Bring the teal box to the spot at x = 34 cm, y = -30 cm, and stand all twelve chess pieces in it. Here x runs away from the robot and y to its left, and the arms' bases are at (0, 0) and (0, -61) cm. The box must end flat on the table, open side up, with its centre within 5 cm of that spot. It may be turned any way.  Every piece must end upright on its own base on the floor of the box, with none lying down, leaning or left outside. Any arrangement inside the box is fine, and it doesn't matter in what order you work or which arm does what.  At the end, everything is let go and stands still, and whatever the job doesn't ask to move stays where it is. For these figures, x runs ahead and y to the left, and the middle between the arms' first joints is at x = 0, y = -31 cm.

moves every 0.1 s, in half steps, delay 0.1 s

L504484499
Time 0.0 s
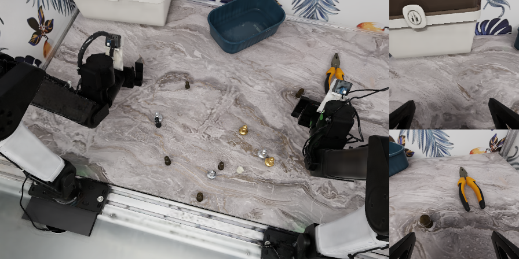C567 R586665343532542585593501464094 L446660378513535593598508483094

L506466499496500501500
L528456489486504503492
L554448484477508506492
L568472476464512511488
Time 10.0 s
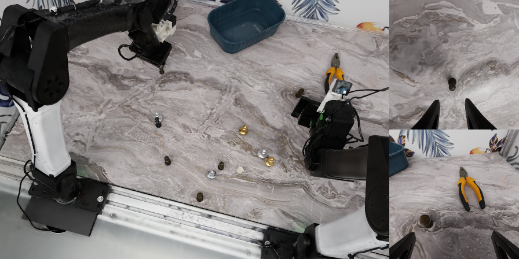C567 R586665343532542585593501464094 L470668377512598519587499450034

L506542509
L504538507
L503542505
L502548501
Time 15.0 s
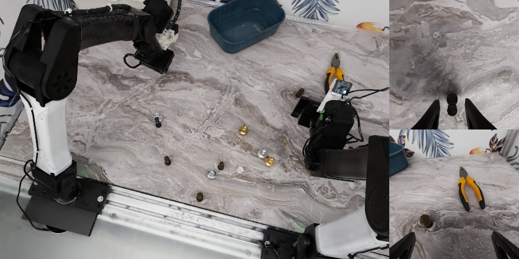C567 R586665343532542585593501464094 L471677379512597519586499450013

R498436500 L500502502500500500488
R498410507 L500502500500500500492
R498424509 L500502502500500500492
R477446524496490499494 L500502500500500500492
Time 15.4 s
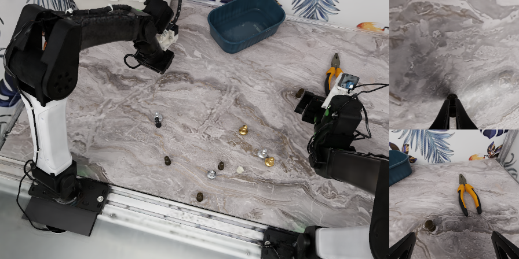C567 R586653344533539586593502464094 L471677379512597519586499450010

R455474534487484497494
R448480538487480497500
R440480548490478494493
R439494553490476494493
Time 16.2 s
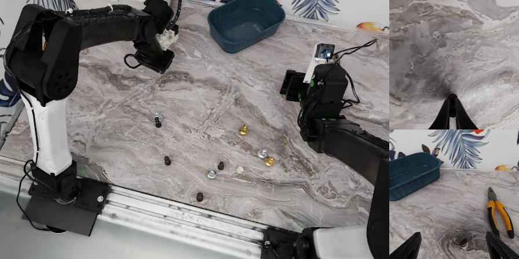C567 R568649358515545588599497485077 L471677379512597519586499450010

R429494561494472491493 L500476500
R427496562492472492493 L500466500
R428498560492472494500 L500458502
R428500560492472494494 L503448503
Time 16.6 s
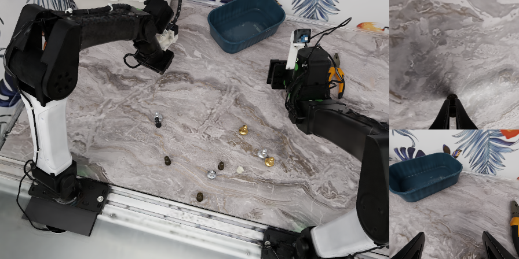C567 R557649368504547588600494499071 L471676378511598517586499450010

R426502558492472494494 L503438505
R426502558492472492500 L503430505
R424502557492470492494 L502422501
R424502557490470492494 L501416498
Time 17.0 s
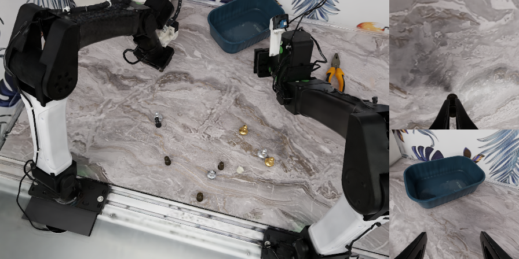C567 R546649378493549587599492512063 L471672379511598517586499450010

R425504554490470494500 L501408496506498499492
R425508554490470494493 L498408486505496497492
R425510552490470492493 L496412474505494497492
R425512552490470492500 L491420465505490497492
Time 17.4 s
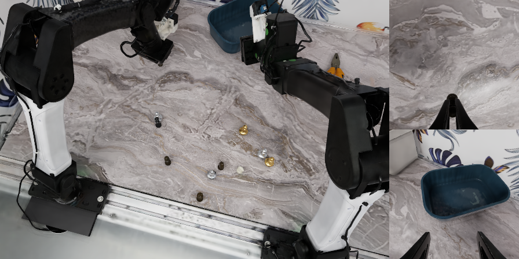C567 R535648388483551584596490526054 L471664378511598517587499450010

R422512551488470493494 L489428457506488499492
R424512548488470493494 L489442449504488499492
R430514543488472493500 L487452448502488500492
R447518526488476495500 L488460460502490501492
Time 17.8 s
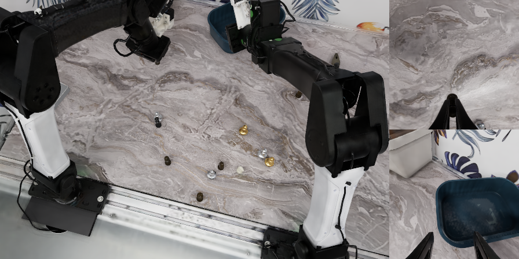C567 R524648398473554580591488539049 L470657371511598518588498453010

R461532516488480495495 L488462468502490501492
R470540512490484494495 L489464472504492501492
R475542515493486496500 L488466470504492501492
R476538512493488496500 L489466474504492501492
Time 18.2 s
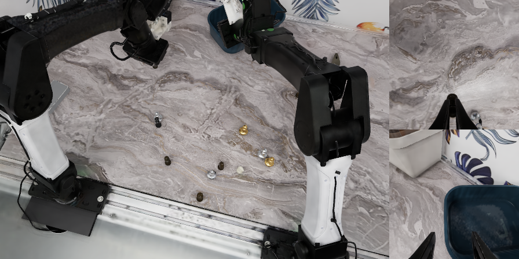C567 R519652401469557576588488545045 L469656368510598518590499456010

R476528512495488497500 L492466477504492501492
R478518512498490499500 L493468479504494499492
R478514512498490499500 L491470480504494499492
R480514509498490499500 L491470482504494499492
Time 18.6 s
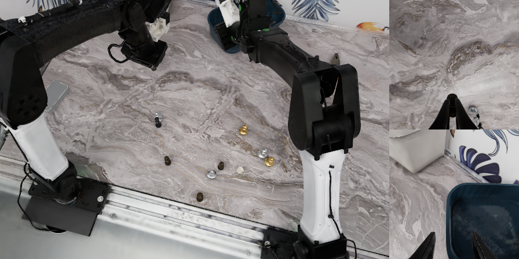C567 R518655403467558574587488548045 L468654365510598518590499457010

R480516509498490499500 L493470481506494500492
R481518507498492499500 L494470483506496500492
R484514504498492499500 L494472485504496501492
R486510502498494499500 L494474491504496499492
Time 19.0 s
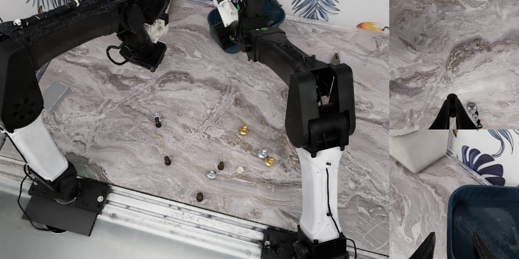C567 R517657404465559573586488550045 L468654364510598518591499458010

R488506501 L494476493504496501492
R488504503 L495474495506496499492
R488504503 L495474495506496499492
R488504503 L495474495506496499492
R490506502 L494474493506496500492
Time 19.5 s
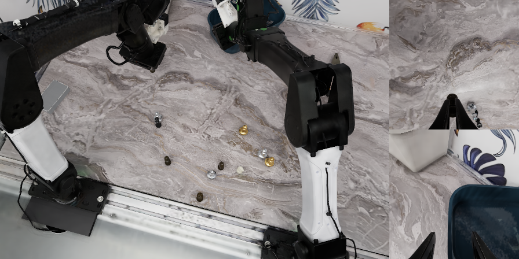C567 R516657404465559573585488551045 L468654364510598518591499458010

R490506501 L494476493504496501492
R490506501 L495478495
R492506500 L497484495
R492506500 L497484497
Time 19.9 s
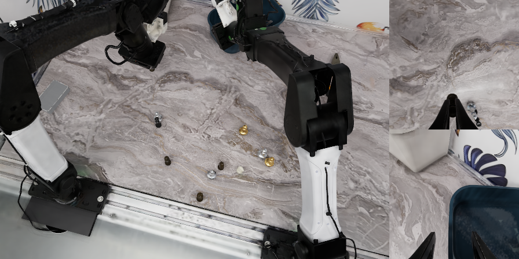C567 R516657404465559573585488551045 L467652363510598519591499459010

R494506500 L497484497
R494506500 L498484499
R494504500 L498484499
R494506500 L498484499
R494506500 L500484498
R494506500 L500484498
R494506500 L500484498
R494506500 L500484500
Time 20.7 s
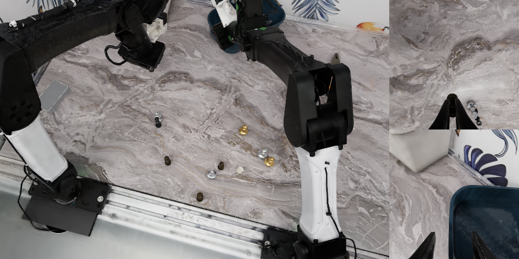C567 R516657404465559573585488551045 L467652363509598518591499459010

R494504500 L500484500
R496502501 L500484500
L500484500
L500484500
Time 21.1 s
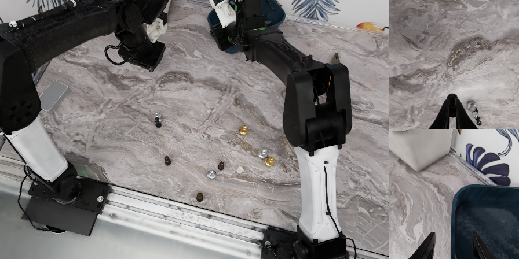C567 R515658404464559572584488552045 L467652363509598519591499460010

L500484500
L500486500
L502490501
L502494501
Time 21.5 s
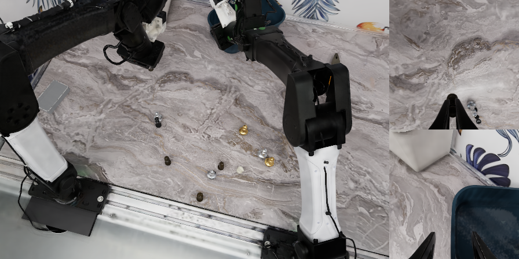C567 R515658404464559572584488552045 L467651363509598520592500460010

L502498501
L503498503
L503498503
L501496504
R498514507 L500498502
R497526513 L503496503
R496534516 L503496503
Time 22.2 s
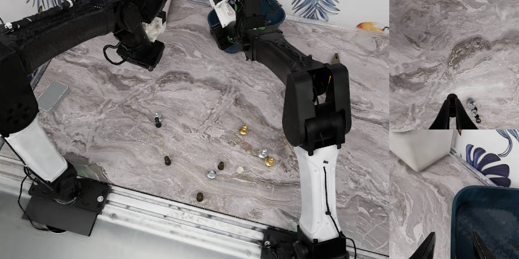C567 R515659405464560572584488552045 L467651363509598520592500460010

R495532514 L503496503
R497514511 L503496503
R497500513 L503498503
R496494516507502502500 L503496503
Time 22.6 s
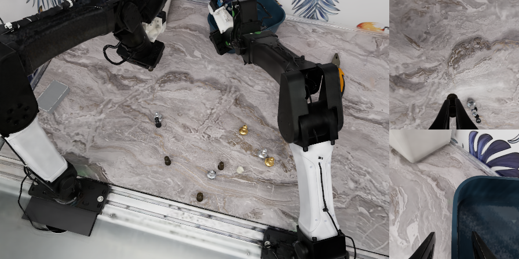C567 R515666405464562570584489553045 L467651363509598520592500460010

R496496517507502502500 L503496503
R496504516 L503496503
R497510513 L503496503
R497508511 L503496503
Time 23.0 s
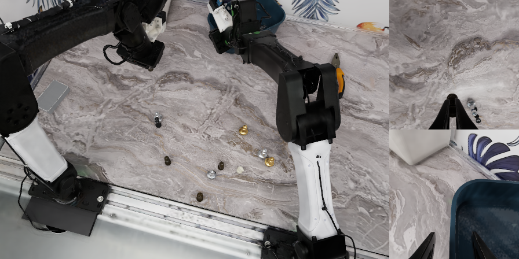C567 R514667407464561571584488553045 L467651363509598520592500460010

R498500509 L501498504
R500496506 L501498504
R499496504 L501498504
R499496504
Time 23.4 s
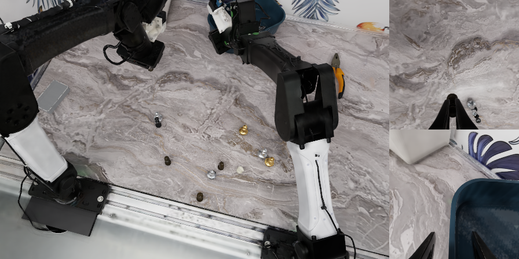C567 R514667408464561571584488553045 L467651363509598520592500460010

R499496504
R499496504
hold
hold
hold
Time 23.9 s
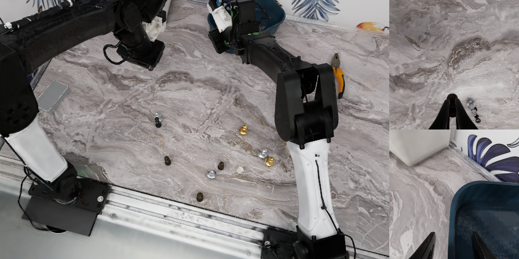C567 R514667408464560572584488553045 L467650363509598520592500460010

hold
R500502500500500500460 L486496503
R500502500500502500460 L471492507
R491496482498504500477 L449486511
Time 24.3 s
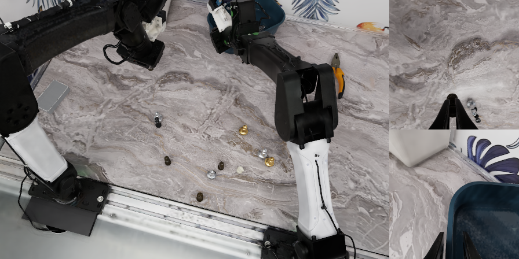C567 R514666409464558573584487552007 L466650363509598520592500460010

R482498461496506499493 L430480516
R470496439496510499494 L419476514
R461494419492512502494 L418480511498508499492
R461492421492512502495 L431486505496510499492
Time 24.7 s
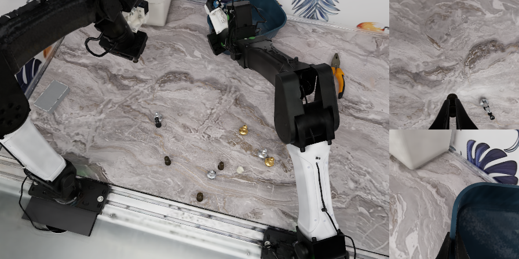C567 R510665404467558575586486549006 L453646368507597522593501463010

R463488421494514501495 L460496498496510499492
R470486421496518501495 L488500493497510497492
R481484433496518501495 L504500493497510497492
R480482429496518501495 L506500492499508496492
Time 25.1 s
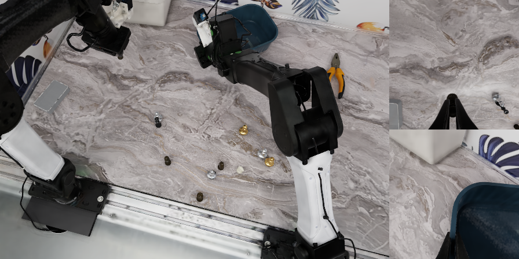C567 R501666392469559574588487546006 L447645368507598521593501462010

R479480427498520500495 L506502492499506496492
R486480429500520500495 L507502494499504496492
R479480427500520500495 L507502494499504496492
R479476427502520500495 L507502494497504497492
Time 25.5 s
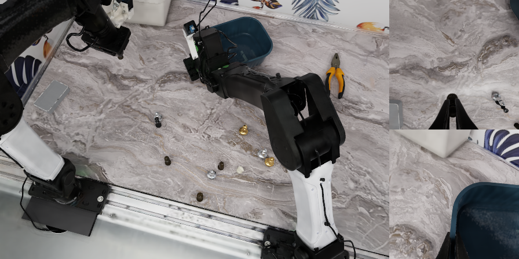C567 R495666381474560575590487541006 L447645368507597521592501462010

R489478439502520500495 L505504495
R487478433502520501495 L505502495
R487478431502522501495 L505502495
R495480439502520500495 L507502494
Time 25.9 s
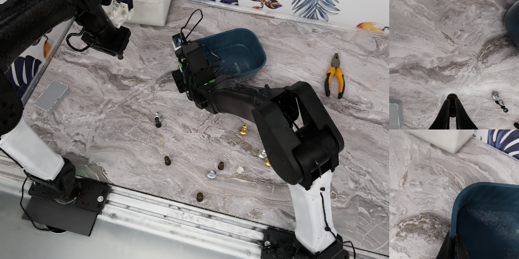C567 R489666371479560577592487536006 L447645368507598521592501461010

R490480435502520500495 L507502496
R494482436502522500495 L507502496
R498484436502522500495 L505502497
R506484451500518498495 L505502497
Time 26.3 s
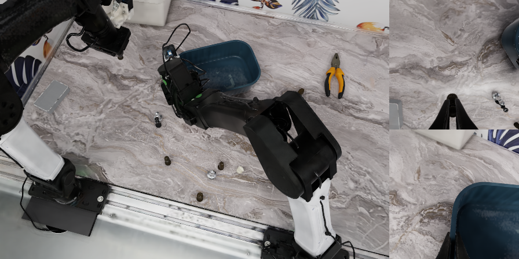C567 R482666361483559579595487530006 L447645368507598521592501461010

R512488460500516498495 L507502496
R518492465500516498495 L507502496
R518494465499514496495 L507502496
R515496463499512496495 L505502497
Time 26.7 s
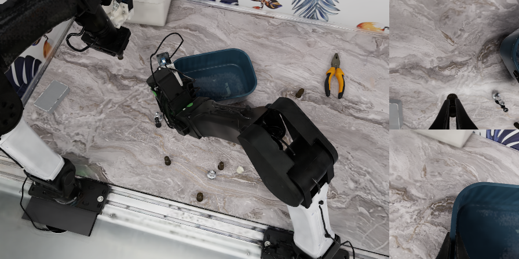C567 R481666358486558580596488526006 L447645368507598521592501461010

R516498465497510497495 L505502497
R516500467497510495495 L505502497
R516500467497510495495 L507502496
R516502465497508495495 L507502496
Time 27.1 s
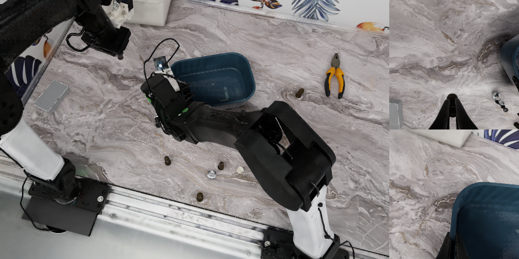C567 R479665355488557581597488523006 L447645368508598520592501461010

R516504467495508495495 L505502497
R520504472495506495495 L505502497
R523504476495506495495 L505502497
R523504478495504495495 L503502497
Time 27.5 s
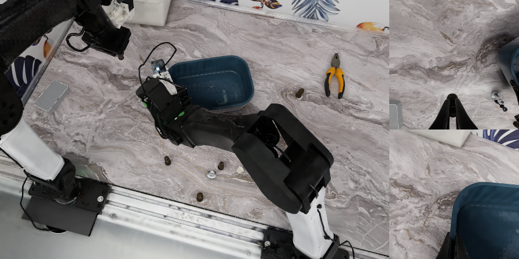C567 R479665354489557582597488521006 L447645368508598520592500461010

R523504478495504495495
R523504478494504493495
R524506480494504493495 L503502497
R524506480494504493495 L503502497
R522504480494504493495
R522506480494504493495
R522506480494504493495
R522506480494502493495
R522506480494502493495
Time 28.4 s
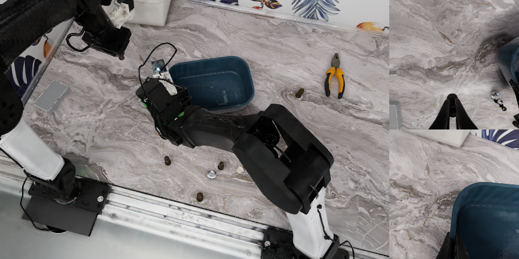C567 R479665354489557582597488521006 L448645368509598520592500460010

R522506480494502493495
R522506480494502493495
R522506480494502493495
R520506482494502493495
R516504490495502495495
R511502495
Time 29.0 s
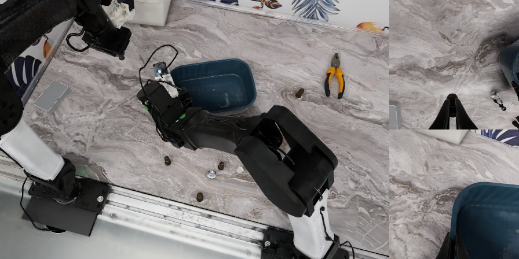C567 R480666351490558581597487521006 L448645368509598520592499460010

R510502498
R508500498
R508500498
R508500498
R508500498
R508500498
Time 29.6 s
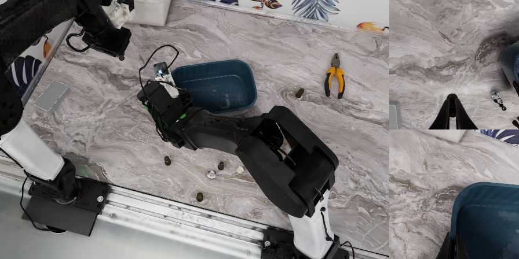C567 R481666351491559580597487520006 L448645367509598519592499460010

R506500499
R506500500
R502498501
hold
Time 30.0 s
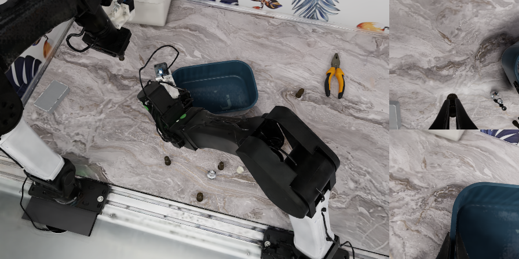C567 R481666351491559580597487520006 L448645367509598519592499460010

R503498503
R503498503
R503498503502500500525
R503498503502500500525
R501498504502500500518
R498490507
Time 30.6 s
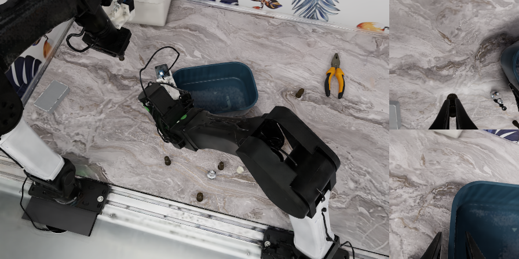C567 R482667350492560579597486520029 L448645367509598519592499460010

R496488509
R496488509
R496470507 L510502499
R496452509 L520504497
R505428497500500502500 L534506495502496500492
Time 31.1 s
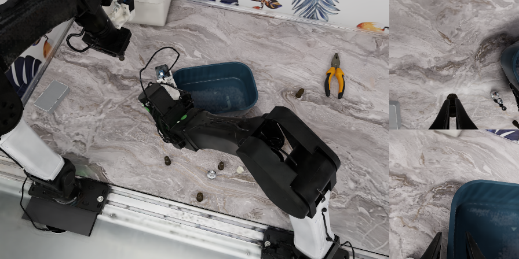C567 R483667349493562578597484521029 L448645367509598520591499459010

R512402489499500504500 L546510494500494500492
R505404495502500508500 L534510497500492500492
R513426480496500509500 L533512500500488502492
R528460464487500507500 L534516504499486502492
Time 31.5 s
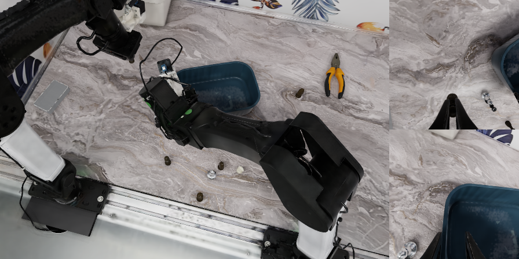C567 R486657346494563577596484521029 L456645365511597520591498459010

R543482444479500505500 L542520502499486504492
R532492457483500504500 L534520506499488502492
R532494455483502504500 L537518509500488502492
R537498449481502505500 L542516510500486502492
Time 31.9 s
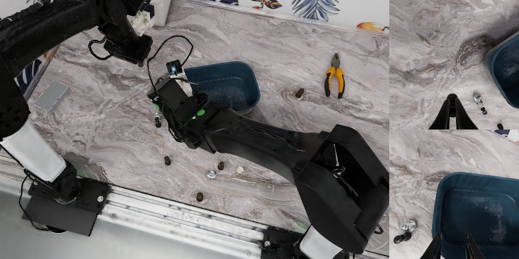C567 R493655337494571570596485523029 L462647363510598520592498461010

R550500436477502506500 L554516509501484504492
R534492456483500506500 L544514510501488504492
R533490459482502509500 L544514510503486503492
R538496453479502507500 L544514510503484503492
